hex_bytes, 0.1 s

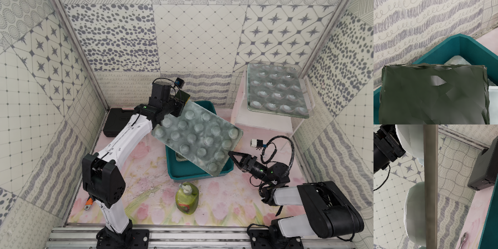R 191 676 398, -83 -12 55, 10 93 37, 4. L -35 577 609, 37 50 78, 85 15 -50, 51. Camera 884, 0 77 64, 100 0 0

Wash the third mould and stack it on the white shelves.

800800800800800800FFF7617F3787800800800800
